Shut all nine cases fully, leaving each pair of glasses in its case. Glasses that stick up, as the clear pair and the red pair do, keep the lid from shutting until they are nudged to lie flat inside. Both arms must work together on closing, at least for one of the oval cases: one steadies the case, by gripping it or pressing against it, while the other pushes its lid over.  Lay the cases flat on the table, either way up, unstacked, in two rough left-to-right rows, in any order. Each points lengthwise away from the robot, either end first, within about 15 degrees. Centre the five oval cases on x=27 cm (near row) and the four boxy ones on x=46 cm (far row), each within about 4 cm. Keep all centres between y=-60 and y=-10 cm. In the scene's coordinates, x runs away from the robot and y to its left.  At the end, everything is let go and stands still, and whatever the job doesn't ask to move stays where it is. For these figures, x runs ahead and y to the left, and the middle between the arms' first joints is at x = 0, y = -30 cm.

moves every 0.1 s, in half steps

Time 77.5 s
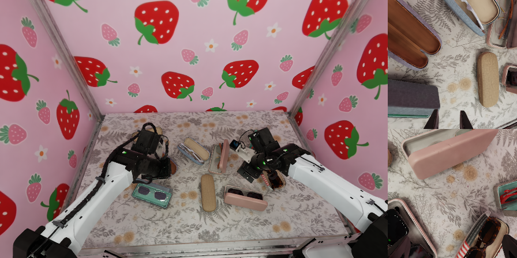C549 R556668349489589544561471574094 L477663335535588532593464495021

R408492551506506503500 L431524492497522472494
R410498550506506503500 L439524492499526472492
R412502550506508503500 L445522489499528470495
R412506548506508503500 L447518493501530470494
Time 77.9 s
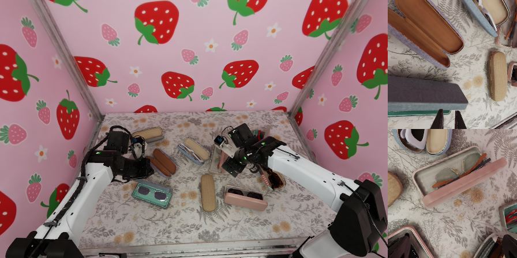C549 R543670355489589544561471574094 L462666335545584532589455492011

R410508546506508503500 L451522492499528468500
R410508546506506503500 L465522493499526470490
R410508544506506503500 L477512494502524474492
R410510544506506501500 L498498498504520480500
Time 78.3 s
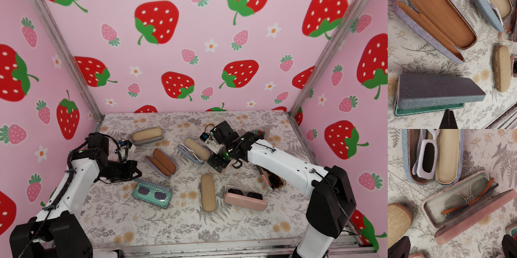C549 R529672361488588545561471573094 L452669335554580528584448488000

R411514540504506502500 L512494501505516484500
R413518536504506500500 L518496500503512486500
R415522534 L516498501501510486500
R417522532 L514500501499508486500
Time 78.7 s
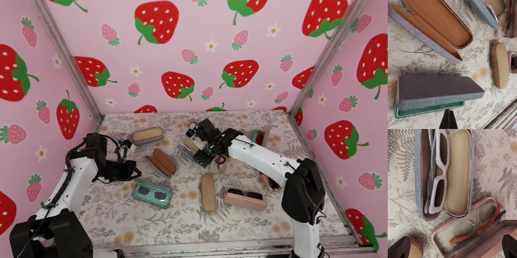C549 R515675367488588547562470573094 L452669335556578527583446483000

R422522529 L514500503499506486500
R446518519 L512500503499504488500
R457518514 L508498501499502492500
R463516511 L504496502
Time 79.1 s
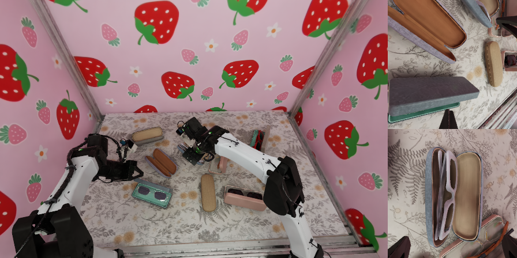C549 R506676371488587547562470572094 L454669335561575525579442481000

R461516514
R465520509
R474520502
R478518502
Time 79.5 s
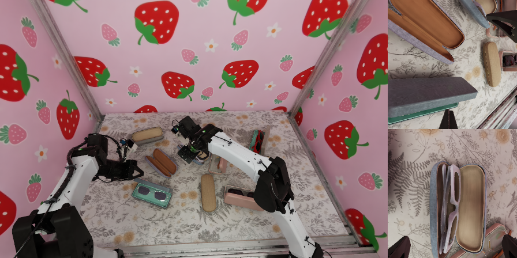C549 R501677373488587547563470572094 L455668335561575525579442481000

R478516504
R476516506
R476518504
R478520502
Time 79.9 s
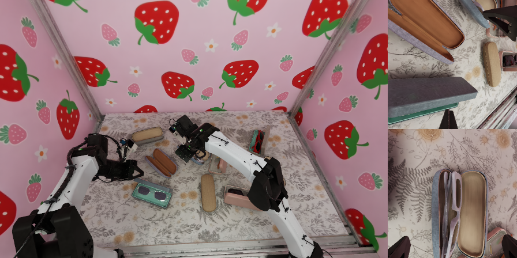C549 R499677374488587547563470572094 L455668335561575525579442481000

R484518499
R488518497
R492516497
R490514499
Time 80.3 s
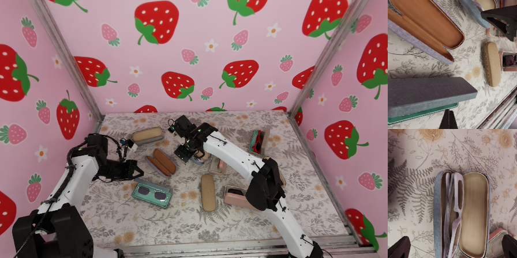C549 R498678374488588547563470572094 L455668335561575525579442481000

R490514499
R490514499
R492514499
R494508501
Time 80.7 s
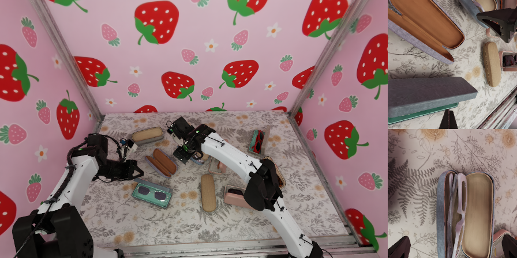C549 R497680374490588547563469572094 L455668335561575525579442481000

hold
R502496502
R502496502
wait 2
R502506502
R504512504
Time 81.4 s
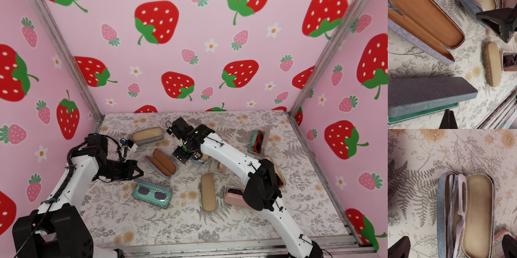C549 R497680374490588547563469571094 L454668335561575525579442481000

R509530509500498500500
R513540515500496502500
R518538526
R520522538505496508500
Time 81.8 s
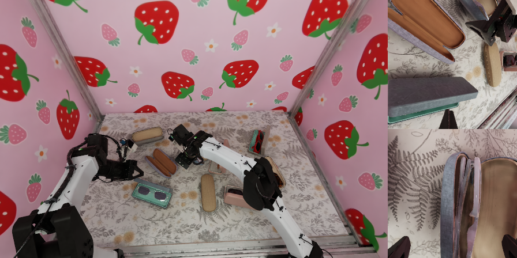C549 R499691373494590544561469573094 L454669335561575525579442481000

R518498549507496511500
R517490551509494511500
R514494539503494514500
R511500531497494514500
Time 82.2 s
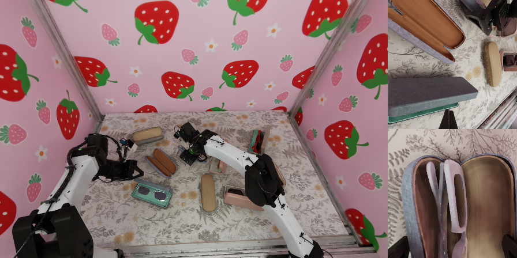C549 R504695380492589545563470572094 L454669335561575525579442481000

R502502518488494521500
R497506510480494528500
R488512501473496533500
R481516494469496535500
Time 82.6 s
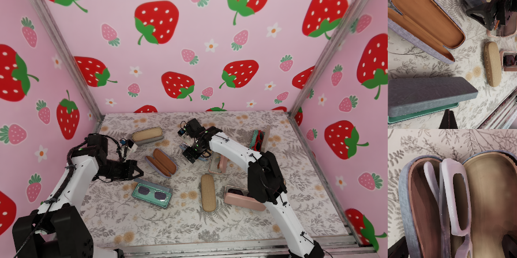C549 R505696382482591537565483574094 L454669335561575525579442481000

R479514490473496531500
R483516486474496524500
R487510485481496516489
R491502489487498511489
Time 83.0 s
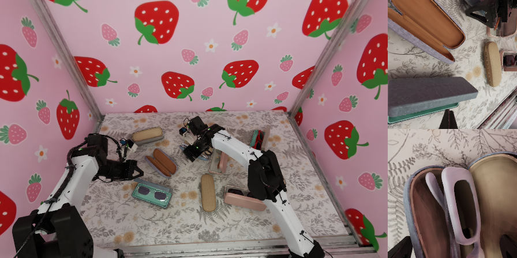C549 R503697381473592529566496575087 L454669335561575525579442481000

R493494491491498507475
R495486494492498505480
R496484496494498505471
R497490494494498505480
